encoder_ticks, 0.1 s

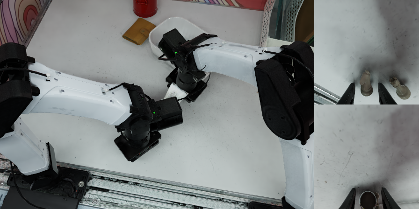R joints 45 124 89 -48 4 -106, 317 -5 17, 16 3 -99, 49 86 10, 38. L joints -62 92 47 -45 -1 -109, 116 91 18, 0 1 -100, 74 -67 -1, 37. Camera -121 3 717, 48 8 -87, 17 -98 1
2562,3461,3065,1504,2098,847,38,1347,3097,2581,1534,2042,812,37

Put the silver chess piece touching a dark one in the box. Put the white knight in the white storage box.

2557,3459,3050,1529,2112,857,39,1350,3102,2572,1551,2045,815,37
